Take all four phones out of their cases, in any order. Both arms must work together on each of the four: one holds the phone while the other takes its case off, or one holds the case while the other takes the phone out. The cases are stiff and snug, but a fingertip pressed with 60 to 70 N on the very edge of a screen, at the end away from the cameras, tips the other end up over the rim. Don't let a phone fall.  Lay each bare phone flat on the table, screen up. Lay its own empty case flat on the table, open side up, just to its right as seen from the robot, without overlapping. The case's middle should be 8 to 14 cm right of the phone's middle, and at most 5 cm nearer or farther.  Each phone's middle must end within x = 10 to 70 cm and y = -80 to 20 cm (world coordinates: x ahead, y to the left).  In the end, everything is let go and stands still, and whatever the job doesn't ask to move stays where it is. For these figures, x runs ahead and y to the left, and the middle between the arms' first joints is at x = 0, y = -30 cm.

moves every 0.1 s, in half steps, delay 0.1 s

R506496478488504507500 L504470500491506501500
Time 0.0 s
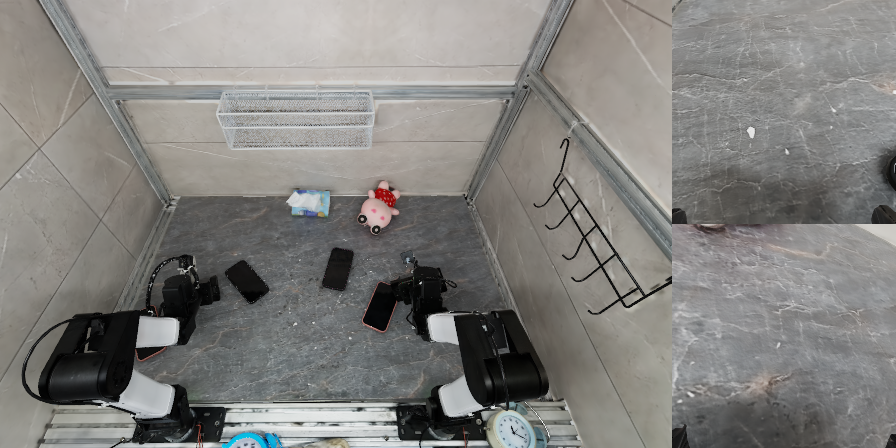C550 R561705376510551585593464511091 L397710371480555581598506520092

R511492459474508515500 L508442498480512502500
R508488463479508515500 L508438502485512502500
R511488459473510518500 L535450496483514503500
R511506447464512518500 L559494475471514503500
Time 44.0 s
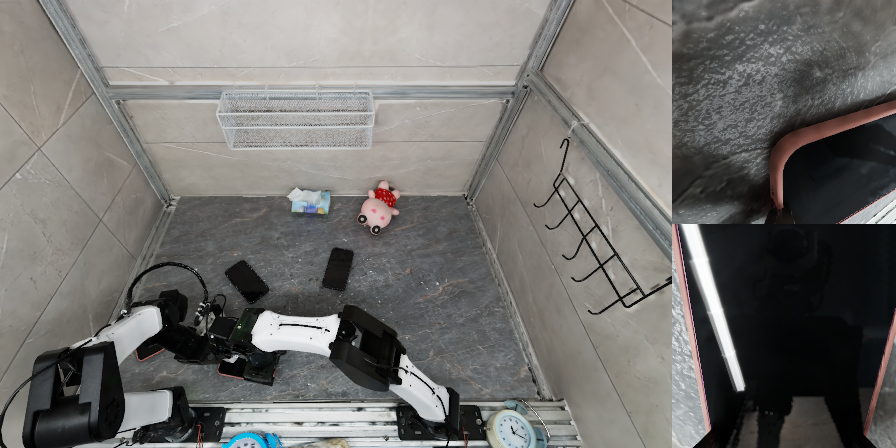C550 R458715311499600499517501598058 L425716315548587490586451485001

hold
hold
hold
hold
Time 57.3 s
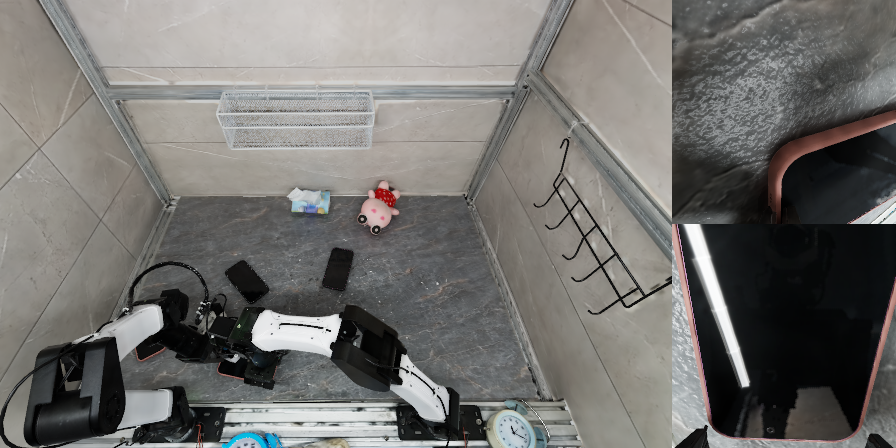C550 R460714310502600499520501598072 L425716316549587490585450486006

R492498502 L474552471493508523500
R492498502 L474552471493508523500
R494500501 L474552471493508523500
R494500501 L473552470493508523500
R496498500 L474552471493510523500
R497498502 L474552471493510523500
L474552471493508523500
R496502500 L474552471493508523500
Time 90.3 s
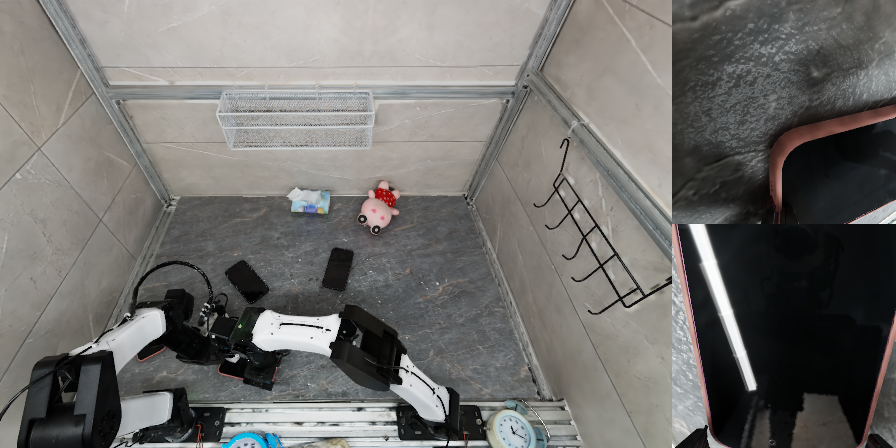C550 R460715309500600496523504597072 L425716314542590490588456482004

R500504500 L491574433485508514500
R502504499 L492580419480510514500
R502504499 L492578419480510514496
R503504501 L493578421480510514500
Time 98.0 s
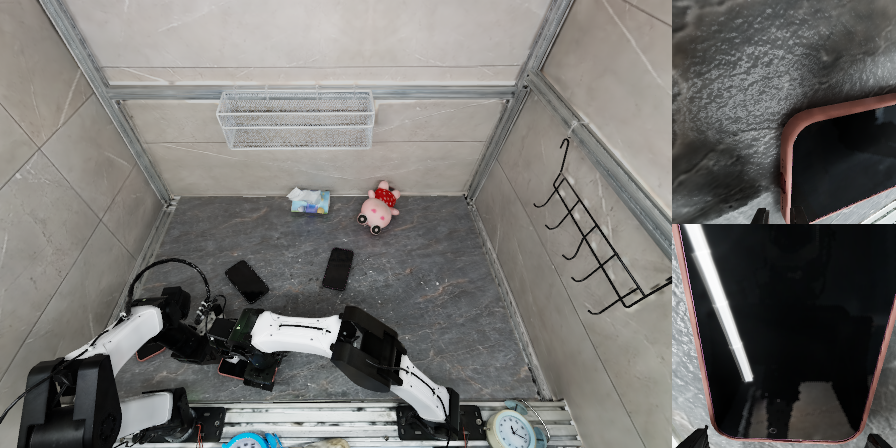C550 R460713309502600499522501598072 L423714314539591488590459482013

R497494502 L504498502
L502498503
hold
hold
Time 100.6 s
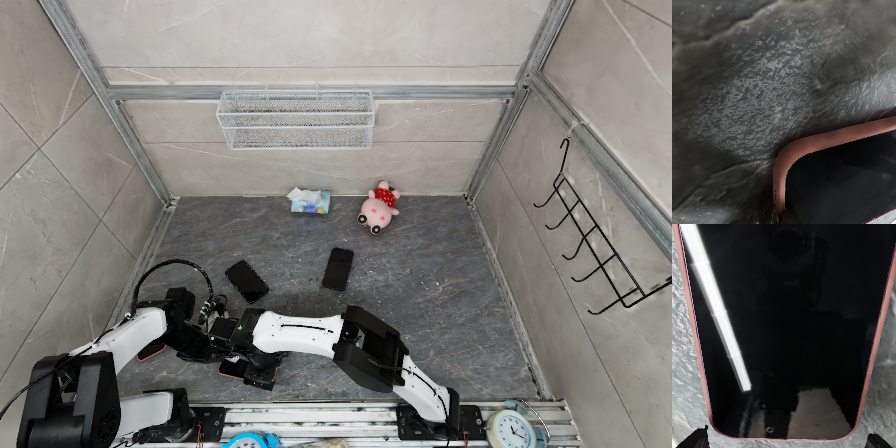C550 R460714309500600500522500597072 L425716316541591491589458483006

R502504499 L493542492501506509500
R502504499 L493542492501506509500
R502504499 L491542493501504509500
R502504499 L491542493501504509500
R502504499 L493542492501504509500
R502504499 L493542492501504509500
L493542492501504509500
L493542492501504509500
L491542493501506509500
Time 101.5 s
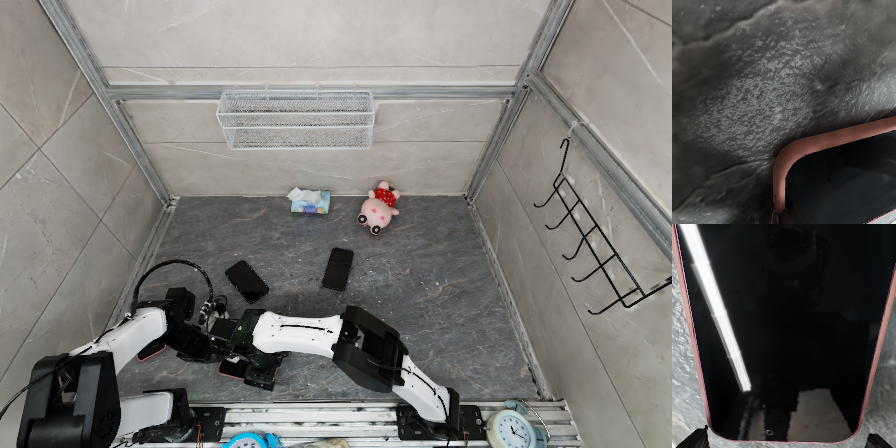C550 R461714309501600499522500597072 L425716316541591491589458483006

L491542493501506509500
R497502499 L491542493502504511500
R496502498 L493542492501504509500
R496502498 L491542493502504511500
R496500498 L491542493502506511500
R496498500 L491542493502506511500
R496498500 L491542493502506511500
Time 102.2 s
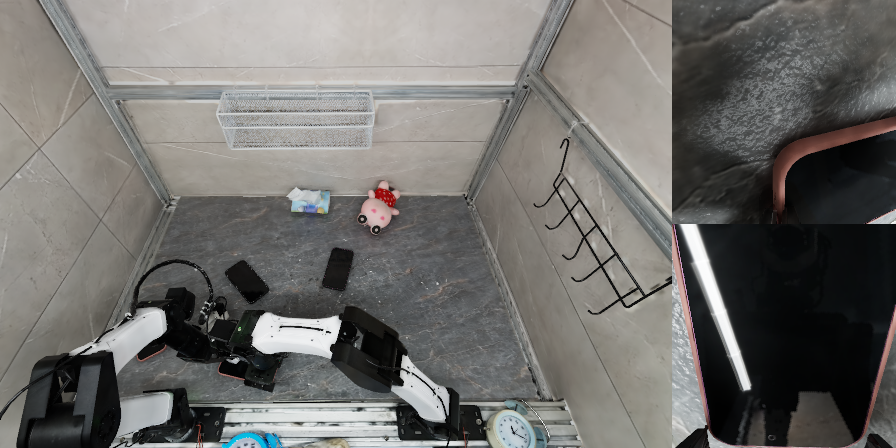C550 R461715309502600499522500597072 L426716316541591491589458483006

R496496500 L490542492502504511500
R496498500 L491542493502504511500
R496498500 L490542492502506511500
R497498502 L490542492502506511500
R497496502 L490542492502506511500
R497496502 L490542492500506512500
R497496502 L490542492500506512500
R497496502 L490542492502504511500
R497496502 L490542492500504512500
R498496501 L490542492500506512500
L490542492502506511500
L490542492502506511500
R500504500 L490542492500506512500
R500510500 L490542492500506512500
R500516500 L490542492500506512500
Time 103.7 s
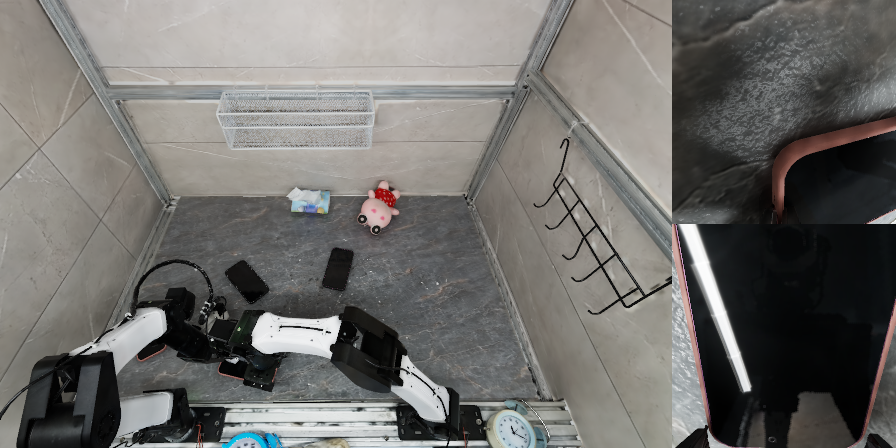C550 R460715309501600500522500597072 L426716316541591491589458483006

R502522499 L490542492500506512500
R506524499 L490542492502506511500
R510524497 L490542492500504512500
R512520497 L490542492500506512500
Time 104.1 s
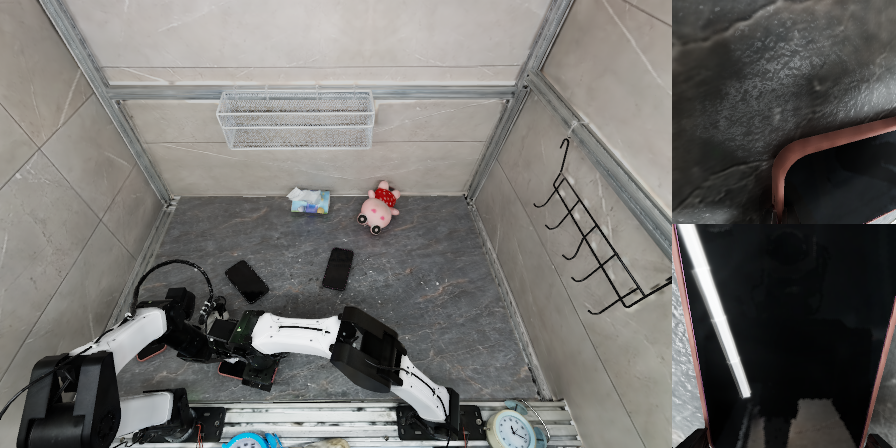C550 R459715310499600500522500597072 L426716316541591491589458483006

R512520497 L490542492500506512500
R512520497 L490542492502506511500
R511520496 L490542492500506512500
R512520497 L490542492500506512500
R511520496 L490542492500506512500
R512520497 L490542492500506512500
R512520497 L493546492502504511500
R512522497 L490544492500504512500
R512522497 L490544492500506512500
R512524497 L490542492502506511500
R511524496 L490540492502506511500
R511524496 L490540492500506512500
R512526497 L489538493500506512500
R512526497 L489538493500506512500
R511526496 L488536491500506512500
R511526496 L488538488499506510500
R511526496 L488536488499506510500
R512526497 L487536486499506510500
R511528496 L486534487499506510500
R511528496 L486534487499506510500
R512528497 L486532487499506510500
R512528497 L486534487499506510500
R511528496 L486534487497504511500
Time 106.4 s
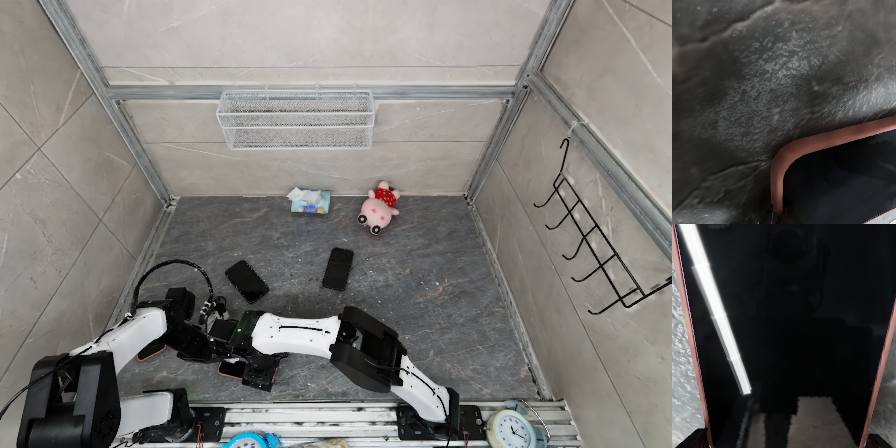C550 R459715310499600500522500597072 L426716316542590491589457482006

R512528497 L486534487498504513500
R512528497 L486536487498504513500
R512528497 L486536487498504513500
R511528496 L486536487497504511500
R512528497 L486534487498504513500
R512528497 L486534487498504513500
R511528496 L486534487498504513500
R511528496 L486534487498504513500
R512528497 L486534487498504513500
R512528497 L486534487497504511500
R512528497 L486534487497504511500
R511528496 L486534487498504513500
R511530496 L486534487498504513500
R512530497 L486534487498504513500
R512530497 L487536486498504513500
R512530497 L488540488497504511500
R512530497 L490544487498504513500
R511530496 L487556473495506515500
R511530496 L482566462491508517500
R511530496 L477574453491510519500
R512530497 L474584439487510521500
R512530497 L470594425484512523500
R512530497 L466602411480514526500
R512530497 L466602411479514528500
R512530497 L466602411479514528500
R511530496 L466600411479514531500
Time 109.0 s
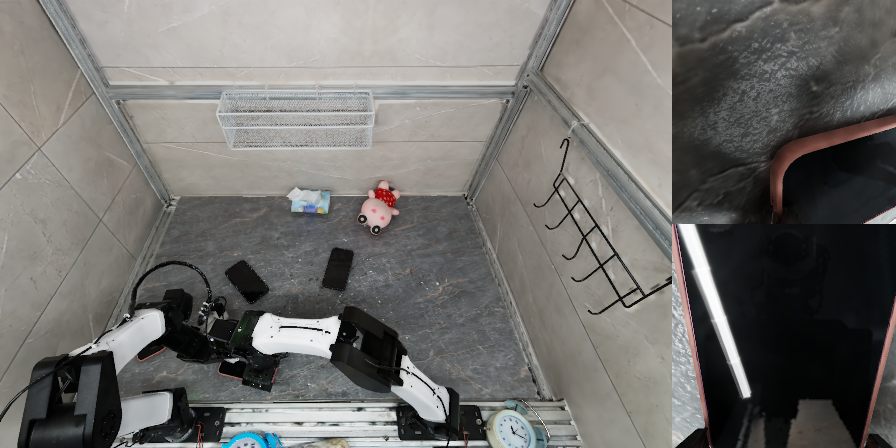C550 R459715310499600500522500597072 L426716316544589493588455482006

R512530497 L466600411479514531500
R512530497497500495495 L466602411477514532500
R512530497497500495495 L466600411477514532500
R512530497497500495491 L466600411477514532500
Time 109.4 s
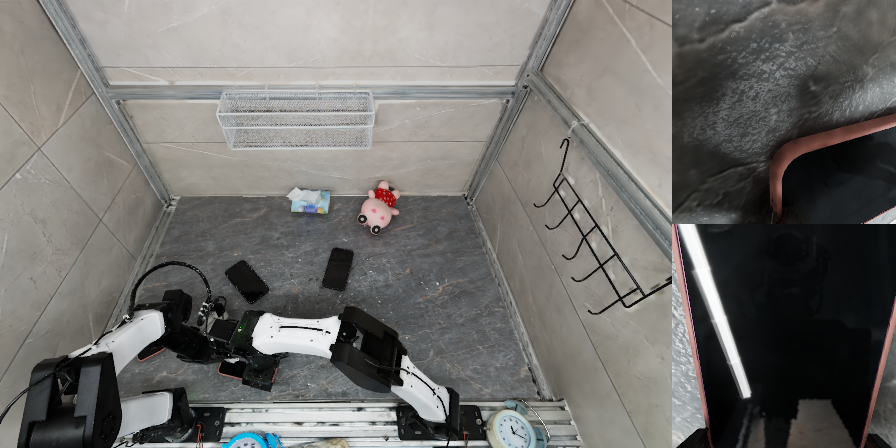C550 R459715309498600500522500597068 L426716316545589493587455482006

R512530497497500495491 L466600411477514532500
R512530497499500494492 L466602411477514532500
R514530496499500494500 L465602412477514532500
R514530496499500494500 L466602411475514533500
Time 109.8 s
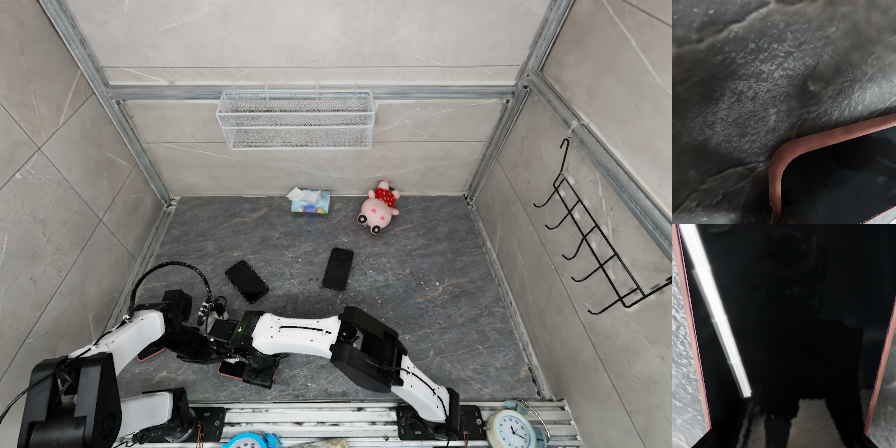C550 R458715310498600500522500597058 L426716316545589493587455481006

R514530496499500494500 L466602411475514533500
R514530496499500494500 L465602412475512533500
R514530496499500494500 L465602412475512533500
R514530496499500494500 L466602411475514533500
R514530496499500494500 L466602411475514533500
R514530496499500494500 L465602412475514533500
R514530496499500494500 L465602412475514533500
R514530496499500494500 L472590428480512530500
R514530496499500494500 L476580442483510526500
R514530496499500494500 L477572453485508525500
R514530496499500494500 L477572453485508525500
R514530496498500492500 L481566463488508523500
R514530496498500492500 L482560469490508522500
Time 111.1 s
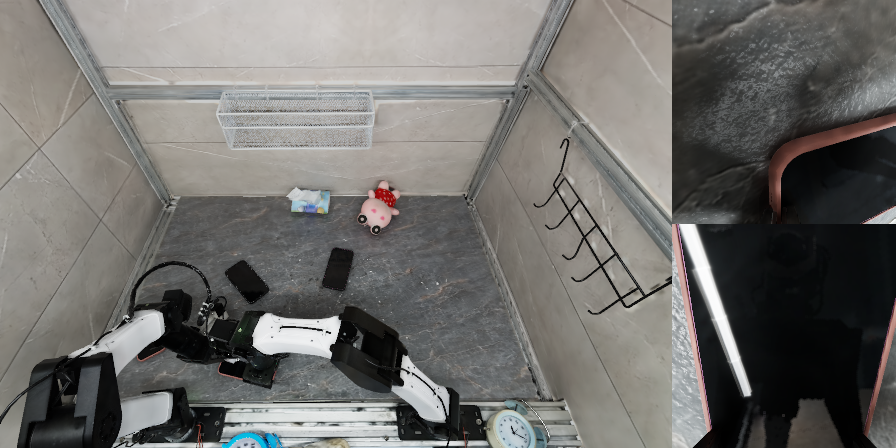C550 R458715310498600500522500597058 L426716316545589493587455482006

R514532496499500494500 L484556472492508521500
R514532496499500494500 L484552477492508518500
R514532496498500492500 L487550482494506517500
R514532496498500492500 L487546486496506516500
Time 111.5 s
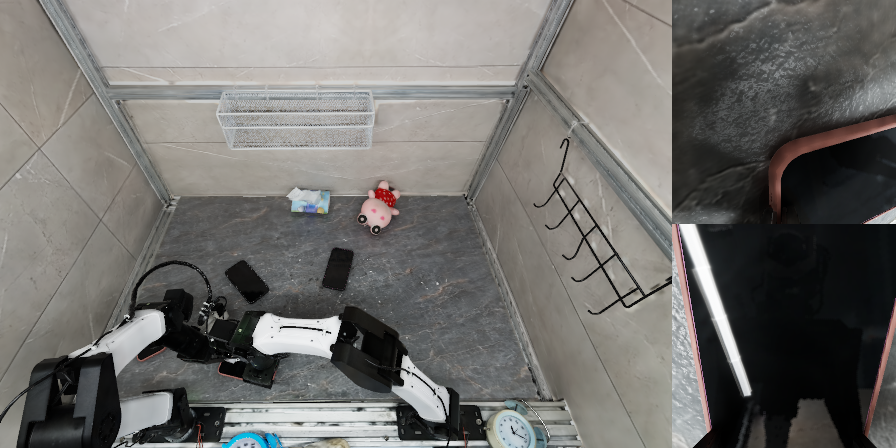C550 R458715310498600500522500597058 L426716316544590493588456482006

R514532496498500492500 L489542490497506515500
R514534496498500492500 L489540493496506514500
R514534496498500492500 L489542493498506513500
R514536496498500492500 L488542491498504513500
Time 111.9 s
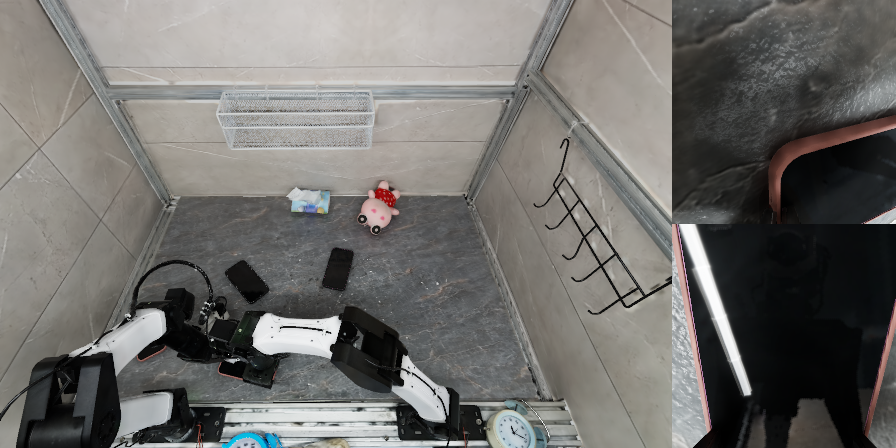C550 R458715310498600500522500597058 L426716316543590492588457482006

R514538496498500492500 L488544488498504513500
R514538496498500492500 L489542493499504514500
R514540496498500492500 L489542493499506514500
R514540496498500492500 L489542493501506513500
R514540496498500492500 L489542493501506513500
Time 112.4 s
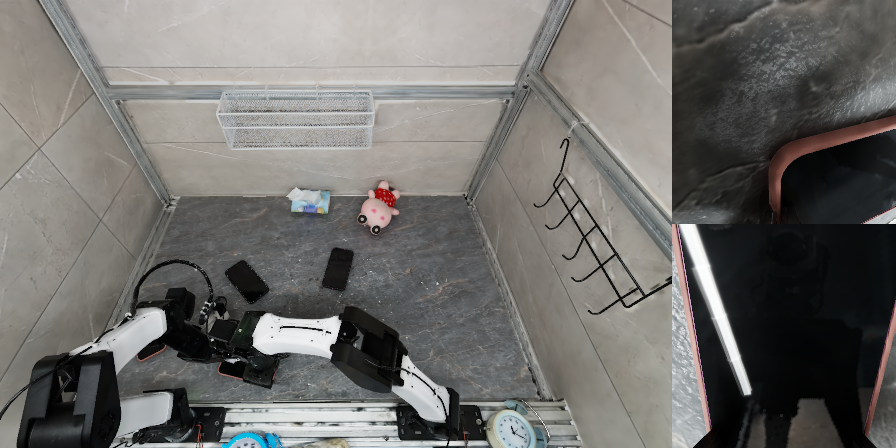C550 R458715310498600500522500597058 L426716316542590491589457483006

R514540496498500492500 L489542493500506512500
R514540496498500492500 L489542493500506512500
R514540496498500492500 L489542493500506512500
R500500500500500500500 L500500500500500500500
hold
R500500500 L500502496
L499504494
L497502495
L497500495
L497498495
L497498495
L497500495
L497500495
L497500495
L497500495
L499500494
L499500494
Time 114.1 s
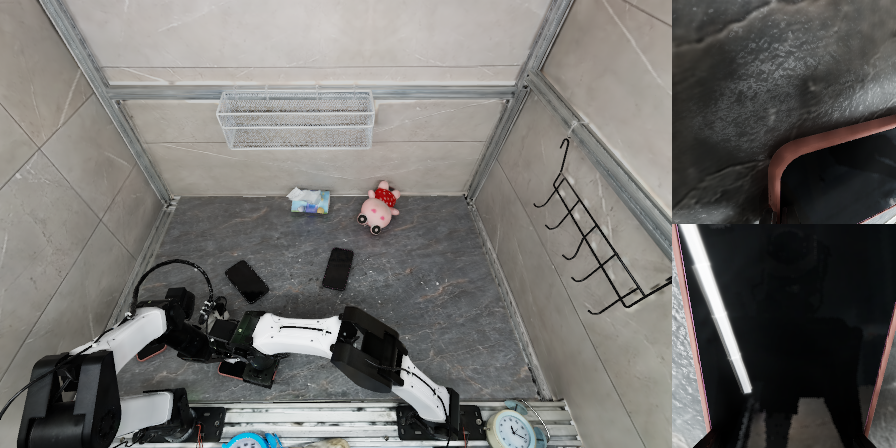C550 R458715310498600500522500597058 L426716316543590491588456482006

L497500495
L497500495
L498500497
L498500497
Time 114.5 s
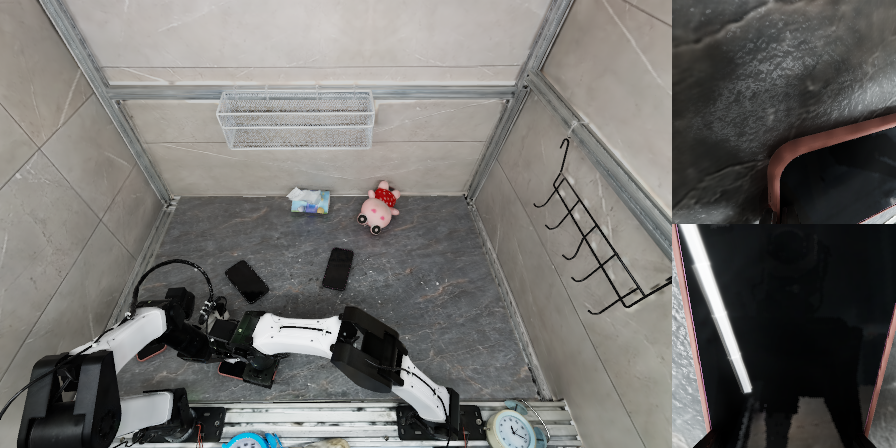C550 R458715310498600500522500597058 L426716316543590491588456482006

L498500497
L498500497
L498500497
hold
hold
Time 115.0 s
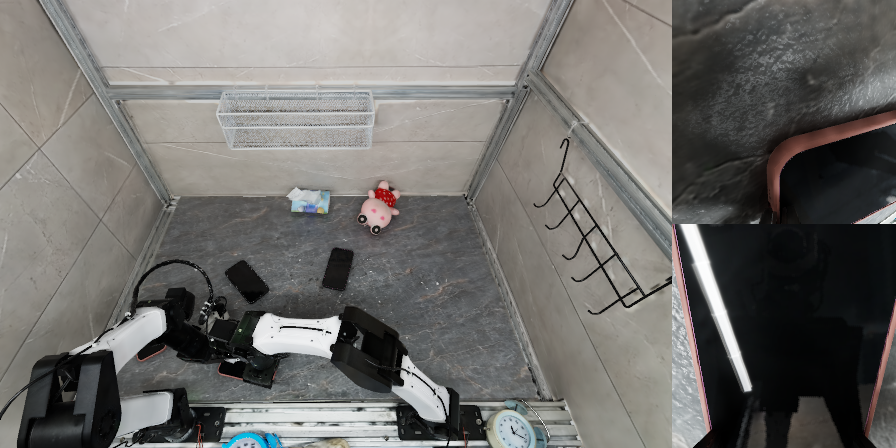C550 R458715310498600500522500597058 L426716315542590490588456482006

hold
hold
R500486500 L499504503501498502508
R500474500 L499508503500496504508
R509476499500498496500 L499508503
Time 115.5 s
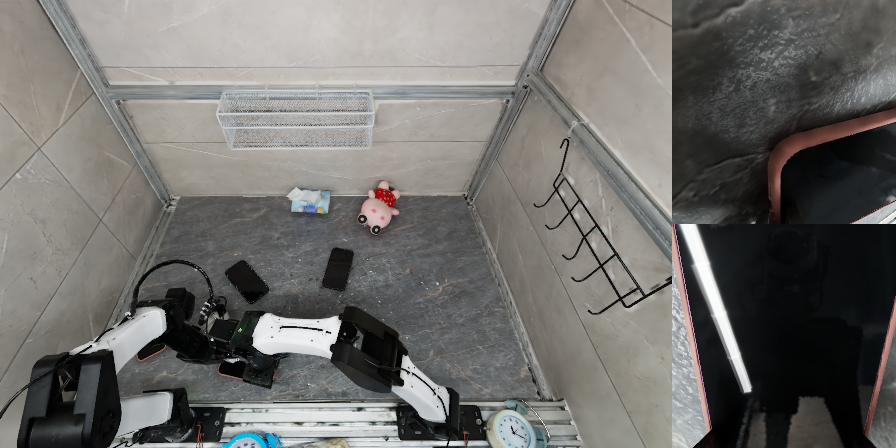C550 R458715310497600500522500597058 L425716315542590489589457483013

R520480495498496492500 L500506504
R523488496498496492500 L501506506
R519490496499498494500 L503504505
R512490497498498497516 L503504505504500500494
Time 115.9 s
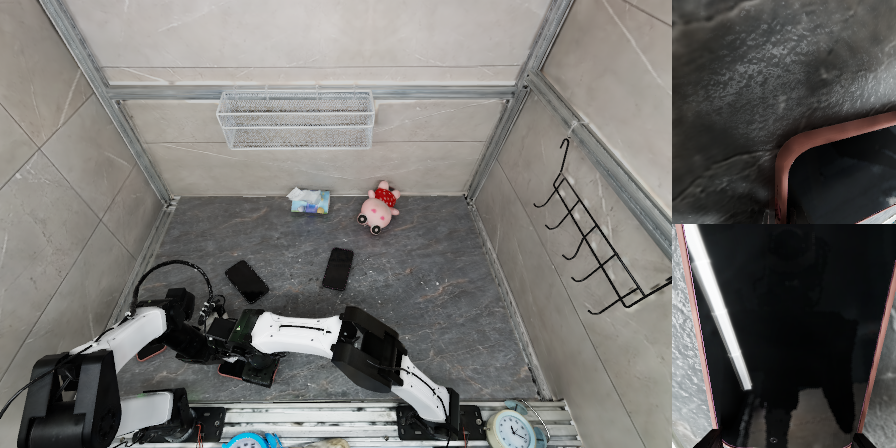C550 R459714309499600500522500598058 L425716315541591489589458484013

R509490499499498498516 L503504505504500500494
R509490499499498498509 L503504505
R507490500 L499506505
R506490499 L499506505
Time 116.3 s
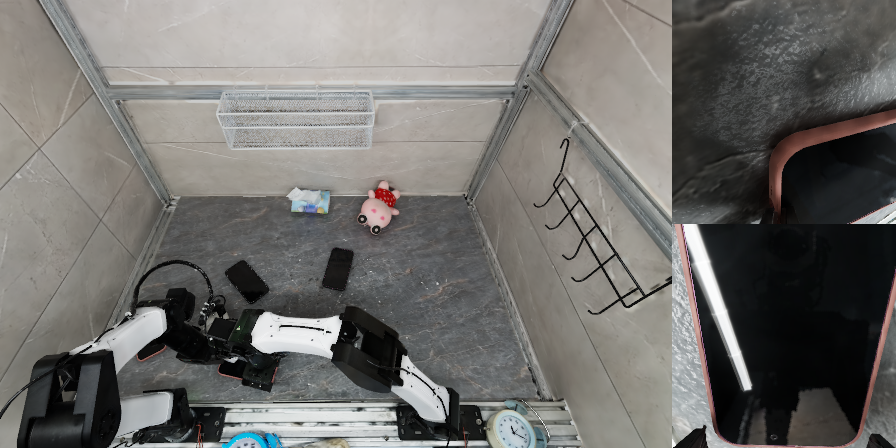C550 R460714309500600499522500598073 L426716314541590489589457484005

R504490500 L498506504
R500490500 L498506504
R498490501 L498506504
R498494501 L496514500502500503500
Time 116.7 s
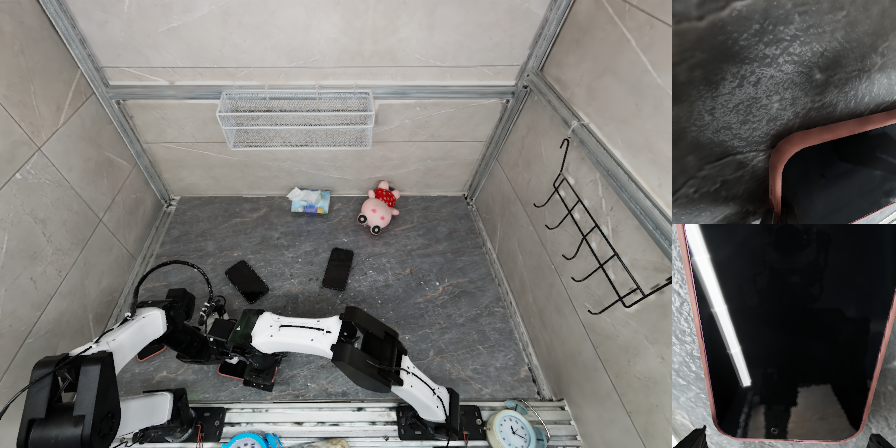C550 R460714309502600499521501598073 L426716314541590489589457484005

R497496499 L493522500501502506500
R496498500 L492528498502502508500
L492528498501502509500
L489532497501502509500
R496500500 L488538495499504510500
L485542495500504512500
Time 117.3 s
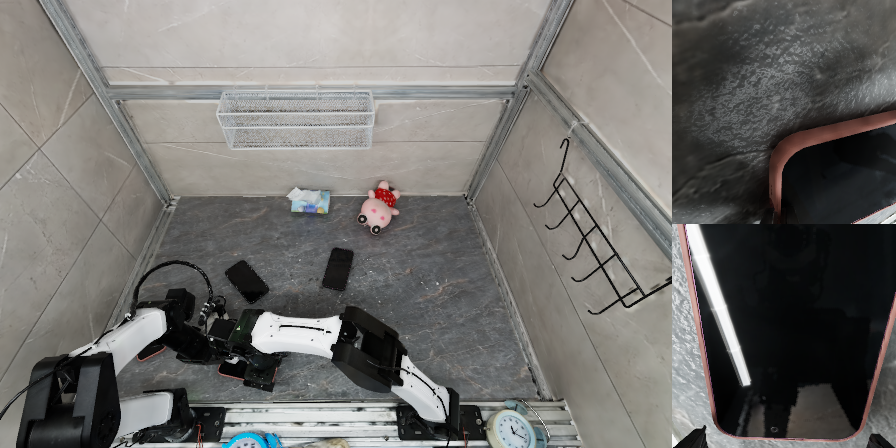C550 R460714309502600499521501598073 L426716314541590489589457484005

R498502501 L485546495501504513500
L485544495501504513500
L484542500504504514500
L484542500503504512500
L484542500504504514500
L484542500503504512500
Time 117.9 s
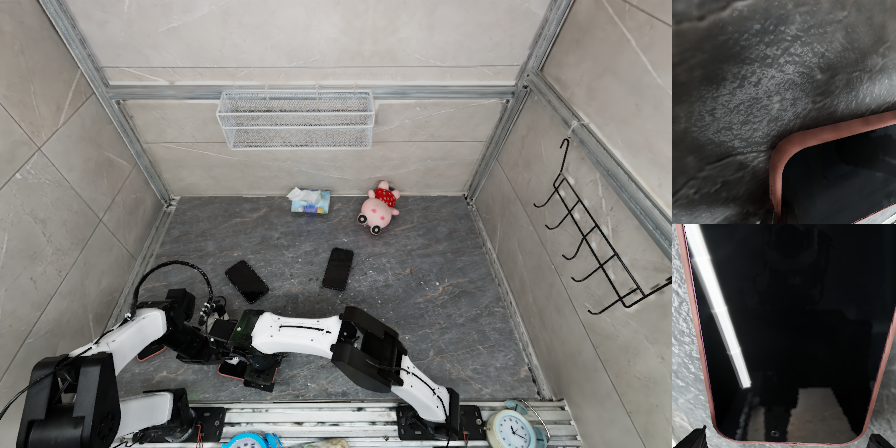C550 R461714309502600499521501598073 L426716314541590489589457484005

L484542500504504514500
R500496500 L484542500504504514500
R498496501 L484542500503504512500
L484542500503504512500
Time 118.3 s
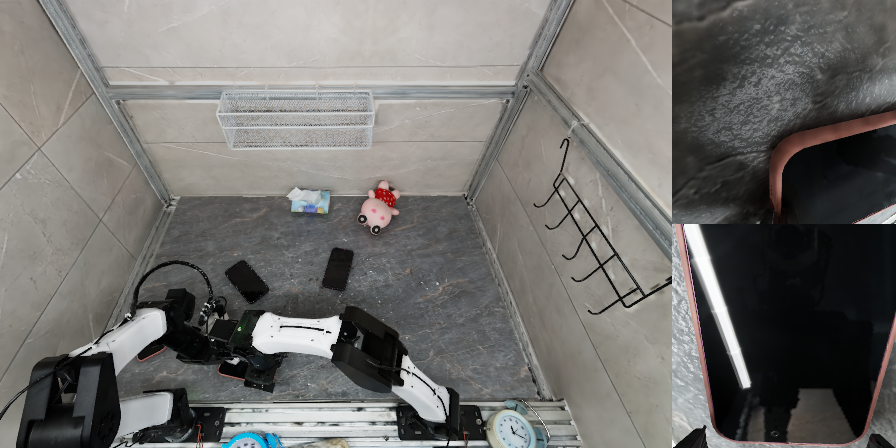C550 R461714309501600499521501598073 L426716314541590489589457484005

L484542500504504514500
L484542500504504514500
L484542500503504512500
R499502503 L484542500503504512500
L484542500504504514500
L484542500503504512500
L484542500503504512500
L484542500504504514500
L486542499503504512500
L484542500503504512500
L484542500504504514500
L484542500504504514500
L484542500503504512500
R500502504 L484542500503504512500
L484542500503504512500
L484542500503504512500
L484542500504504514500
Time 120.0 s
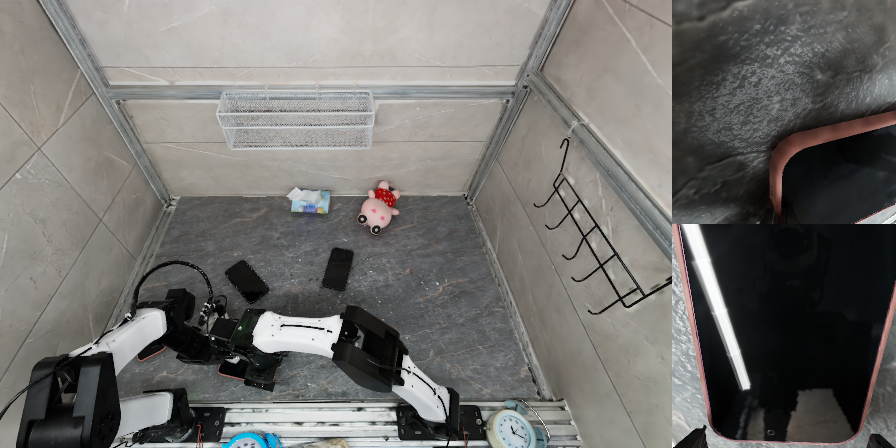C550 R461714309501600499521501598073 L426716314541590489589457484005

L484542500504504514500
L484542500503504512500
L484542500503504512500
L484542500503504512500
L486542499503504512500
R499502498 L484542500504504514500
R500502496 L484542500504504514500
R500502496 L484542500503504512500
L484542500503504512500
L484542500504504514500
L484542500504504514500
L484542500503504512500
L484542500503504512500
L484542500503504512500
L484542500504504514500
L484542500504504514500
R501504497 L484542500503504512500
R501504497 L484542500503504512500
R501504497 L484542500504504514500
R501504497 L484542500504504514500
R502504496 L484542500503504512500
R502504496 L484542500503504512500
R502504496 L483542498503504512500
L484542500504504514500
L484542500503504512500
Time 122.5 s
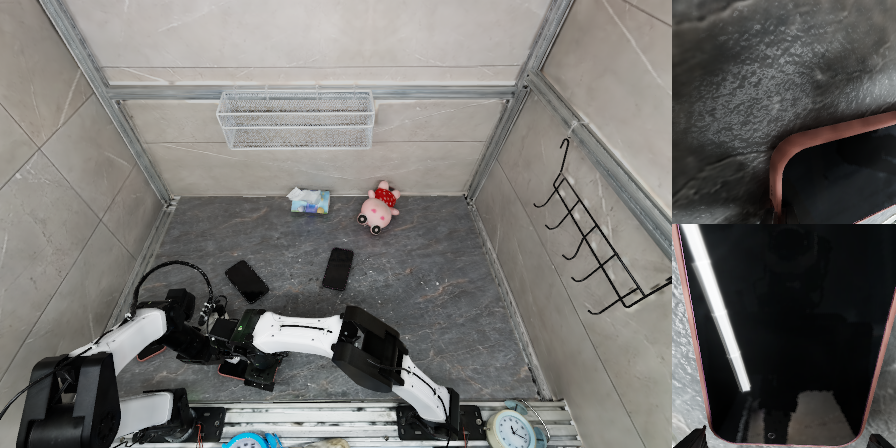C550 R460714309501600499521501598073 L426716314541590489589457484005

L484542500503504512500
R500506500 L484542500503504512500
R500512500 L486542499503504512500
R500512500 L484542500504504514500
R500510500 L484542500504504514500
R500508500 L484542500503504512500
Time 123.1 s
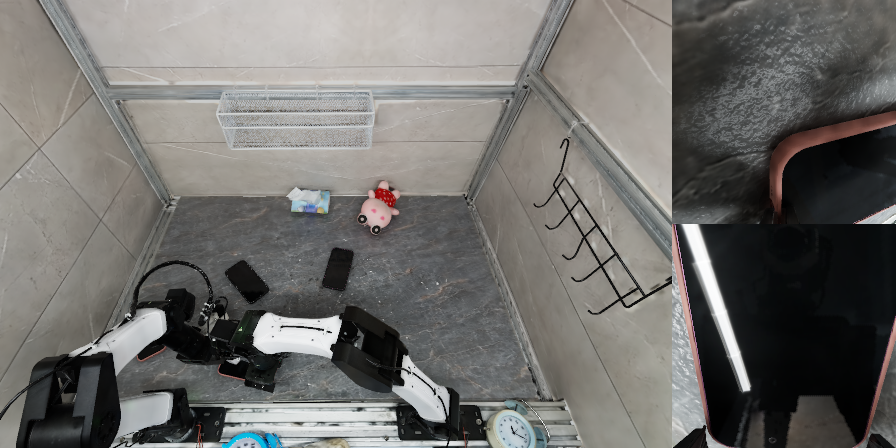C550 R461715309501600499521501598073 L426716314541590490589457484005

R500506500 L484542500503504512500
R500508500 L486542499503506512500
R500506500 L484542500503504512500
R500506500 L484542500504504514500
R500506500 L484542500504504514500
R500506500 L484542500503504512500
R500506500 L484542500503504512500
R498510501 L484542500503504512500
R496514500502500499500 L486542499503504512500
R496514500 L484542500504504514500
R497514502 L484542500504504514500
R497514502 L484542500503504512500
R497514502 L484542500503504512500
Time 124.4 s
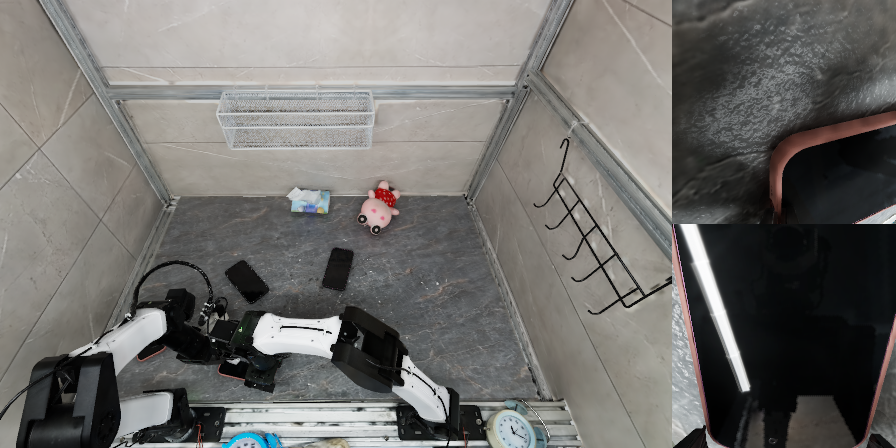C550 R461715309501600500521500598073 L426716314541590490589457484005

R497514502 L484542500504506514500
R497514502 L484542500504504514500
R496514500 L484542500503504512500
R496512500 L484542500503504512500
R497512502500498500495 L484542500503504512500
R497512502500498500495 L484542500504504514500
R497512502500498500495 L484542500503504512500
R498512504500500500495 L484542500503504512500
R498512504500500500495 L484542500503506512500
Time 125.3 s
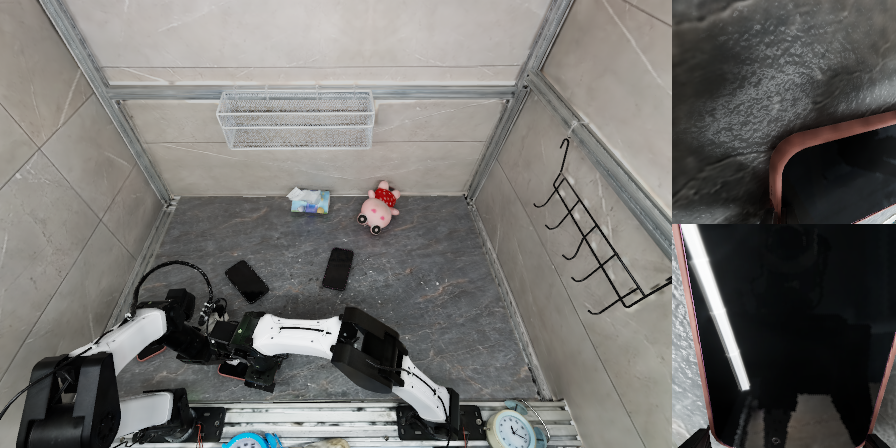C550 R460715309501600500521500598069 L426716314541590490589457484005

R498512504500500500495 L484542500503504512500
R497512506500500500495 L484542500503504512500
R498512508 L484542500504504514500
R498512508 L484542500504504514500
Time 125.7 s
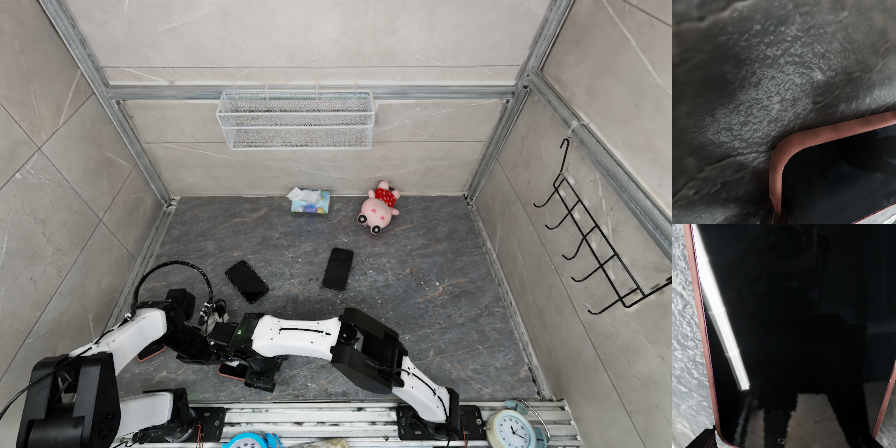C550 R460715308501600500520500598063 L426716314541590490589457484005

R497512506 L484542500503504512500
R498512508 L484542500503504512500
R498512508 L484542500504504514500
R498512508 L484542500504504514500
R498512508 L484542500503504512500
R498512508 L483542498503504512500
R498512508 L484542500504504514500
R498512508 L484542500504504514500
R498512508 L484542500503504512500
R498512508 L484542500503504512500
R498512508 L484542500504504514500
R498494508 L484542500504504514500
R498474508 L484542500503504512500
R495476507 L484542500503504512500
R492480507 L484542500504504514500
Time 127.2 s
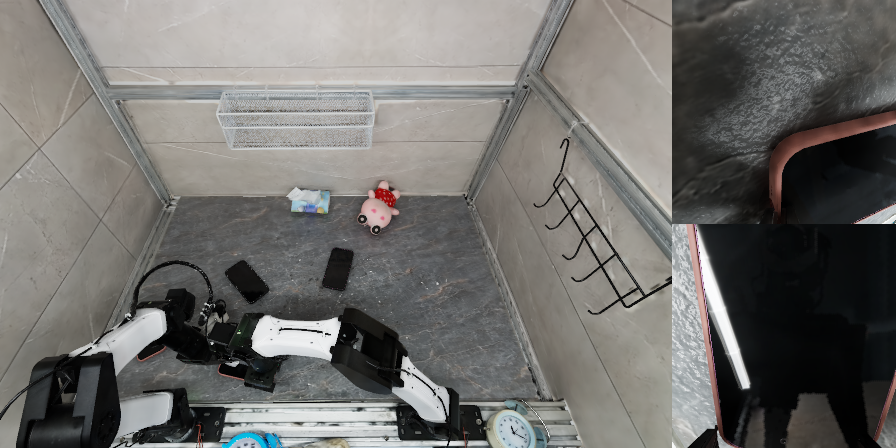C550 R460715308501600499520500598062 L426716314541590490589457484005

R493480509500500500512 L484542500504504514500
R496480509500500500512 L484542500503504512500
R498480508500500500507 L483542498503504512500
R501480506 L483542498504506514500
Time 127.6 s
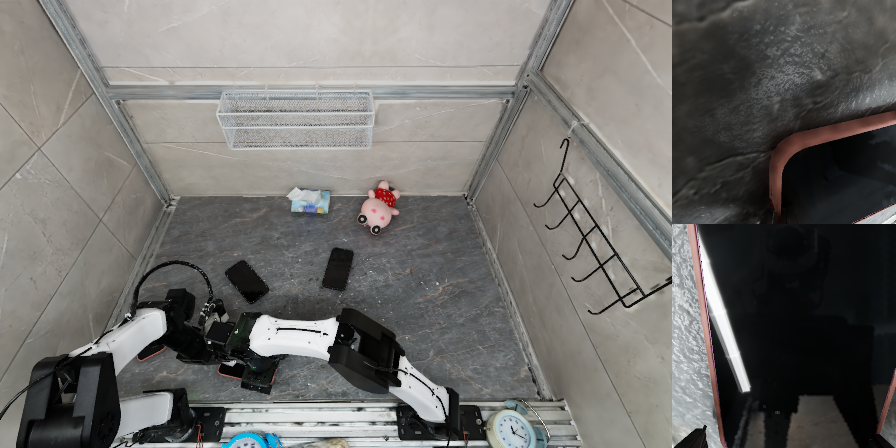C550 R459715308500600499520500598073 L426716314541590490589457484005

R501480506 L485542497503504512500
R501482506 L484542500503504512500
R504488507 L484542500503504512500
R505496509 L484542500504504514500
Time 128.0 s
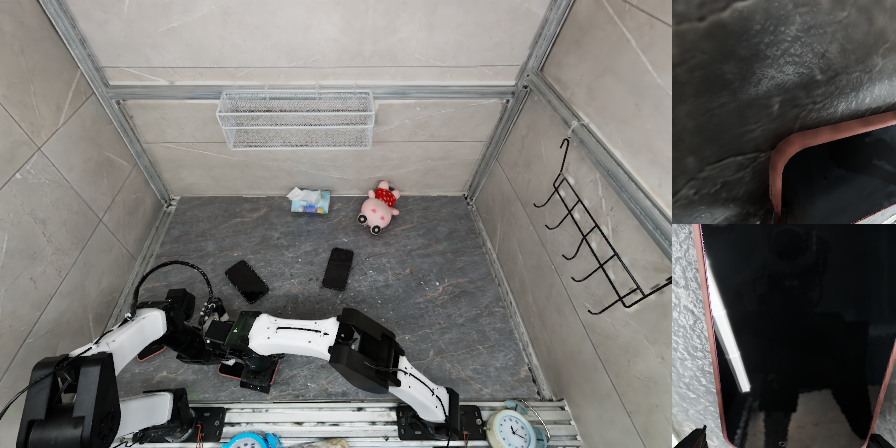C550 R458714309501600499520500598073 L426716314541590490589457484005

R504498507 L484542500503504512500
R502498503 L483542498503504512500
L484542500504506514500
L484542500503504512500
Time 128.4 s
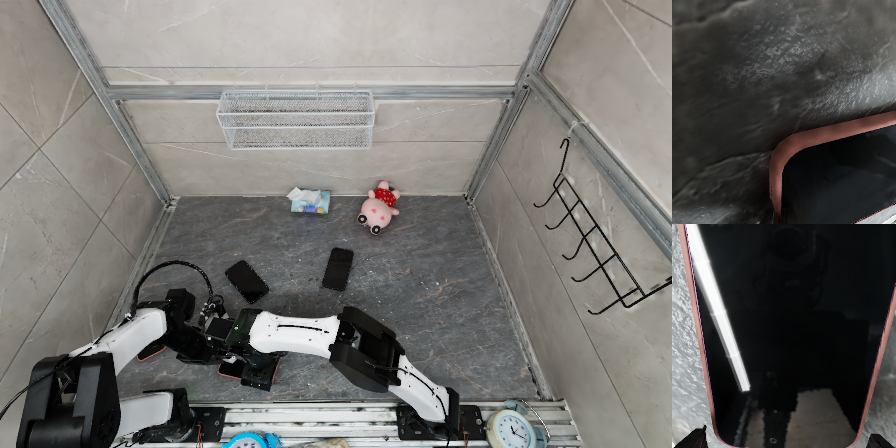C550 R459714309501600499521501598073 L426716314541590490589457484005

L484542500503504512500
L483542498504504514500
L484542500504504514500
L484542500503504512500
R502504499 L484542500503504512500
R504510500 L484542500503504512500
R506516499 L484542500504504514500
R504514500 L483542498503504512500
R500506500 L484542500503504512500
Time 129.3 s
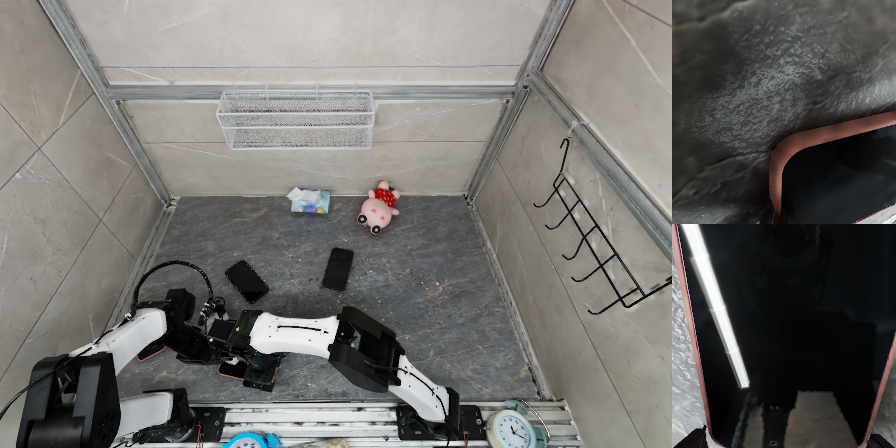C550 R460715309502600499520501598073 L426716314541590490589457484005

R500506500 L484542500504506514500
R500506500 L484542500504504514500
R500506500 L483542498503504512500
R500506500 L484542500503504512500
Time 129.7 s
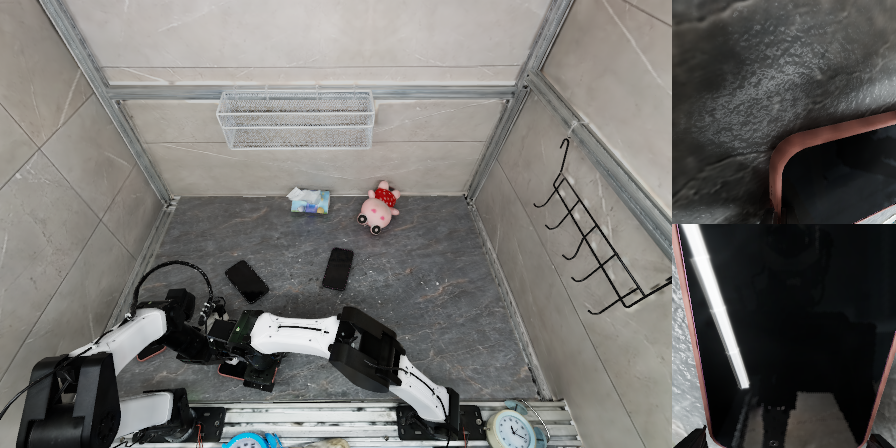C550 R460715309502600499520501598073 L426716314541590490589457484005

R500506500 L484542500503504512500
R500506500 L484542500503504512500
R500506500 L484542500503504512500
R498494501 L484542500504504514500
R498484501 L485542497503504512500
R497484502 L484542500503504512500
R493484504 L483542498503504512500
R493490504 L483542498504504514500
R493498504 L483542498503504512500
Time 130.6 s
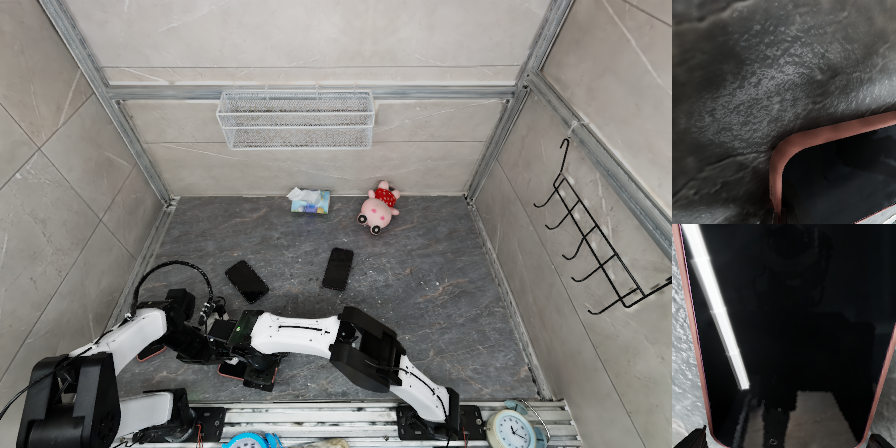C550 R460715309501600499520501598073 L426716314541590490589457484005

R495506503 L484542500503504512500
R495510503 L484542500503504512500
R497510502 L483542498503504512500
R498508501 L483542498503504512500
R500508500 L484542500503504512500
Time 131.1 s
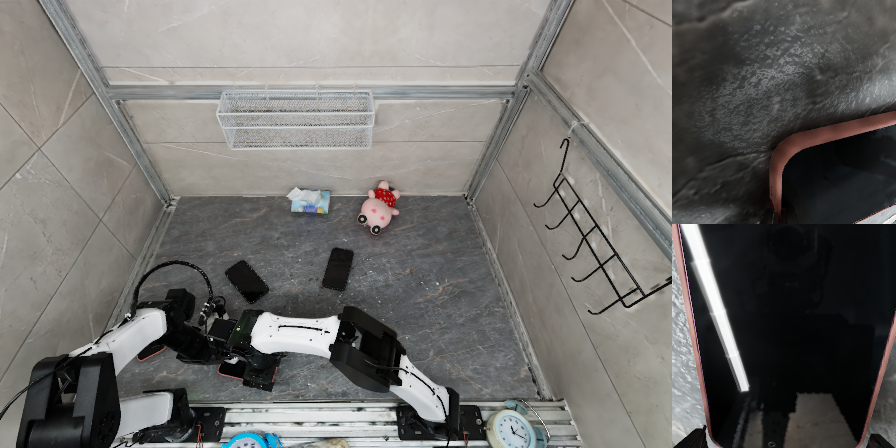C550 R460715309501600499520501598073 L426716314541590490589457484005

R501508502 L484542500503504512500
R500508500 L483542498503504512500
R503508501 L484542500503504512500
R503506501 L484542500503504512500
R502506499 L483542498503504512500
R502506499 L483542498503504512500
R502504499 L484542500503504512500
R502504499 L483542498503504512500
R502504499 L483542498503504512500
R502504499 L485542497503504512500
R502504499 L484542500503504512500
R502504499 L483542498503504512500
R502504499 L483542498503504512500
R502504499 L485542497503504512500
R502504499 L484542500503504512500
R502504499 L484542500503504512500
R502504499 L486546499503504512500
R502508499 L486546499503504512500
R502512499 L486546499503504512500
R502518499 L486544499504504514500
R502522499 L486544499504504514500
R502524499 L485542497503504512500
R502528499 L483540498503504512500
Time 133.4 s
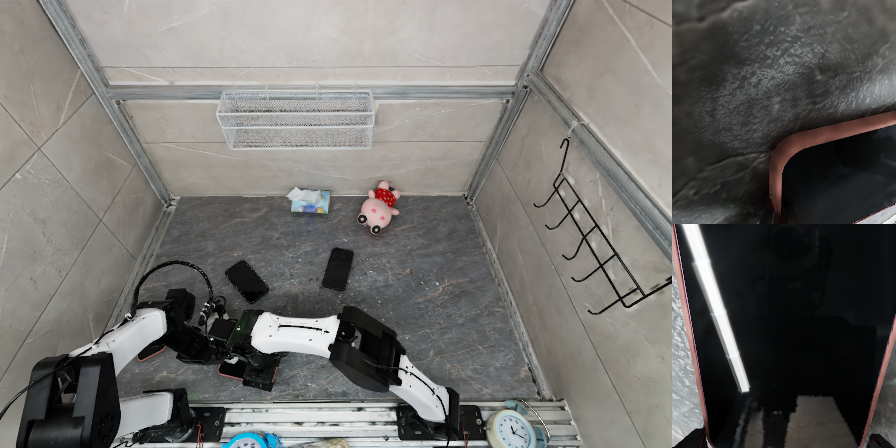C550 R459715310500600499521501598073 L426716314541590490589458484005

R502530499 L483540498503504512500
R503530501 L483540498503504512500
R503530501 L483538498503504512500
R501532502 L483538498503504512500
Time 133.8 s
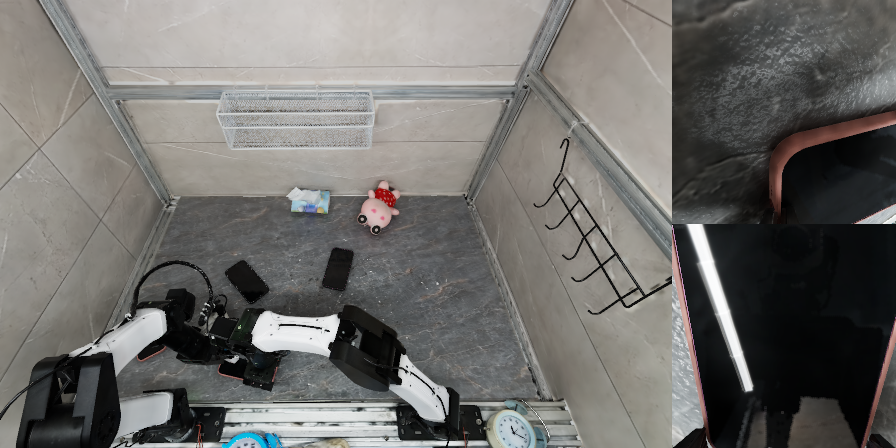C550 R459716310500600497521503598073 L426716314541590490589458484005

R501532502 L483536498503504512500
R501532502 L481536499503504512500
R501534502 L481536499503504512500
R501534502 L483536498503504512500
R501536502 L481536499503504512500
R501536502 L481536499503504512500
R501536502 L483536498503504512500
R502536503 L483536498503504512500
R503538501 L481536499503504512500
R501538502 L483536498503504512500
R501538502 L483538498503504512500
R501538502 L483538498503504512500
R503538501 L483538498503504512500
R503538501 L483536498503504512500
R501538502 L483536498503504512500
R501538502 L481536499503504512500
R501538502 L483538498503504512500
R503538501 L483538498503504512500
R501540502 L483536498503504512500
R502540503 L481536499503504512500
R501540502 L483536498503504512500
R501540502 L483538498503504512500
R501540502 L484542500503504512500
R501540502 L484550488501506513500
R501540502 L485558479498506513500
R501542502 L486564469496508514500
R501542502 L486572457494508513500
R501542502 L488580447490510515500
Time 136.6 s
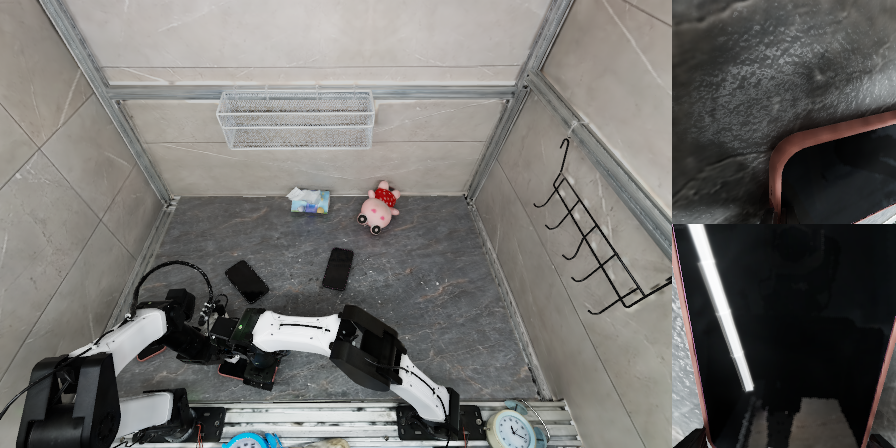C550 R459716310499600497521503598073 L426716314541591490589458484005

R501542502 L489586434487512514500
R501542502 L488586435487512514495
R501542502 L489586437487512514496
R501542502 L489586437486510515500
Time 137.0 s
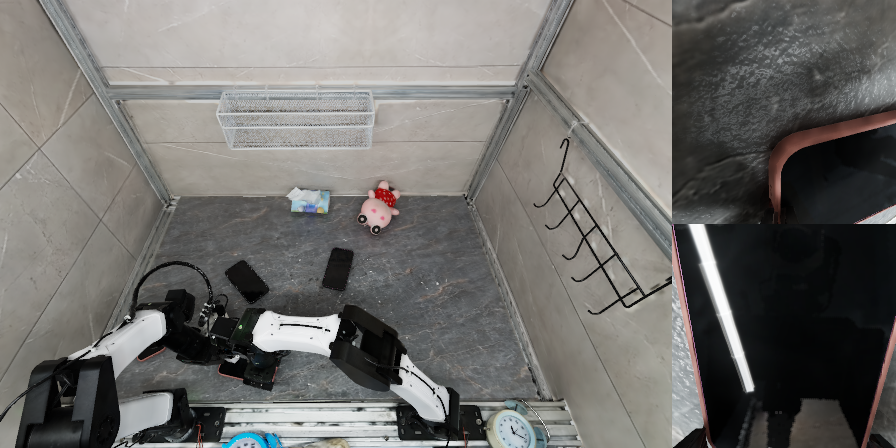C550 R459716310499600497521503598073 L426716314541591491589458484005

R501542502 L489586437486510515500
R503542501 L489586437486510515500
R501542502 L489586437486510515497
R501542502 L490586436486510515497
R501542502505500497495 L490586436486510515498
R501540502505500497495 L490586436486510515498
R502540503505500497495 L490584436485510514498
R503542501505500497506 L490584436485510514498
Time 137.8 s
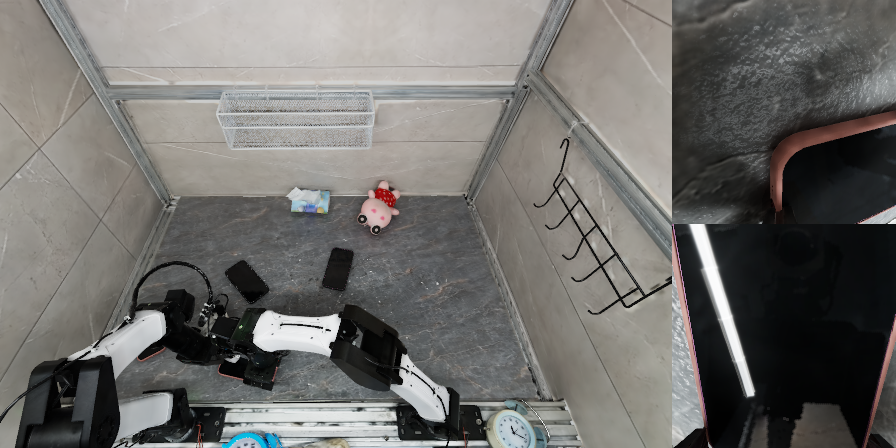C550 R459716310499600497521503598072 L426716315541591491589458483003

R503542501505500497500 L490584436485510514498
R501540502504500495500 L490586436485510514498
R501540502504500495500 L490586436485510514498
R503540501504500495500 L490586436485510514498
